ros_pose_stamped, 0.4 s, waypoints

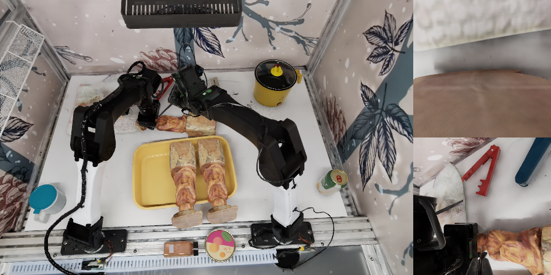R 438 29 191, 62 40 -67, -12 -80 -58, 1. L 449 145 31, 8 -1 -100, 99 -13 8, 53. Camera -129 -45 883, 50 -3 -86, -4 -100 1
right_pose: {position: {x: 0.4382, y: 0.0292, z: 0.1913}, orientation: {x: -0.902, y: 0.154, z: -0.298, w: 0.273}}
right_gripper: {position: 0.0011}
left_pose: {position: {x: 0.4491, y: 0.1451, z: 0.0308}, orientation: {x: 0.753, y: 0.657, z: 0.028, w: 0.029}}
left_gripper: {position: 0.0530}

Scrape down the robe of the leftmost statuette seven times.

right_pose: {position: {x: 0.4386, y: 0.0224, z: 0.1622}, orientation: {x: -0.901, y: 0.150, z: -0.299, w: 0.277}}
right_gripper: {position: 0.0000}
left_gripper: {position: 0.0119}
